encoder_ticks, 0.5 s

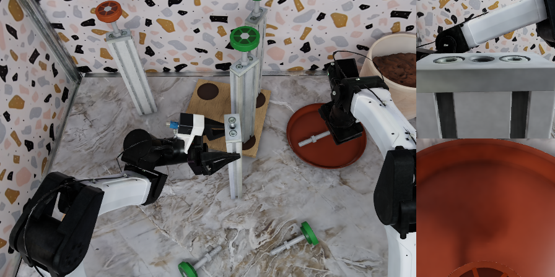R joints 7 135 114 -57 7 74, 508 -267 57, 23 -10 -97, -91 -39 -17, 58. L joints -22 111 52 78 63 -17, 352 7 249, 8 -98 16, -100 -8 -1, 61. Camera 0 -10 853, 51 10 -85, 6 -100 -8
2123,3582,3351,1397,2125,2888,58,1796,3310,2645,2934,2767,1856,61

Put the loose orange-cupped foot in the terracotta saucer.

2120,3593,3324,1399,2144,2893,17,1796,3310,2645,2934,2767,1856,20
